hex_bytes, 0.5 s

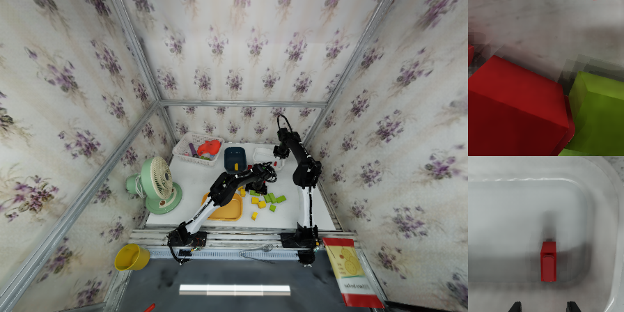R 333 743 649, 3 98 21, 94 4 -34, 26. L 153 837 417, 0 100 -2, 98 0 -20, 81. Camera 854, 1 75 66, 100 -2 0

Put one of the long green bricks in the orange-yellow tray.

800800800800800800B218007FF80380080080017A
